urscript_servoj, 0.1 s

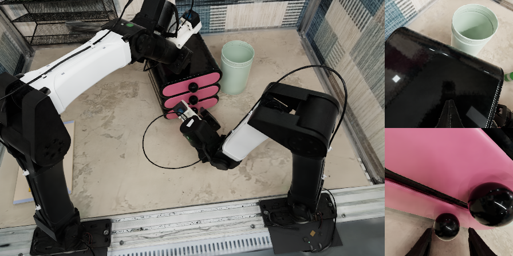R joints 54 109 33 42 47 -11, 323 -66 36, 92 4 -39, 26 -80 54, 47. L joints -38 112 103 -39 8 11, 406 -43 201, 42 -53 -73, -79 -62 0, 0. Camera -123 0 714, 51 -6 -86, -12 -99 0
servoj([0.9456, 1.8940, 0.5803, 0.7404, 0.8165, -0.1849]) # right
rq_move(123) # right
servoj([-0.6668, 1.9502, 1.8033, -0.6746, 0.1461, 0.1945]) # left
rq_move(255) # left

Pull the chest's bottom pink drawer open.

servoj([0.9329, 1.9152, 0.6095, 0.7602, 0.7745, -0.2163]) # right
servoj([-0.6668, 1.9498, 1.7445, -0.6532, 0.1435, 0.1961]) # left
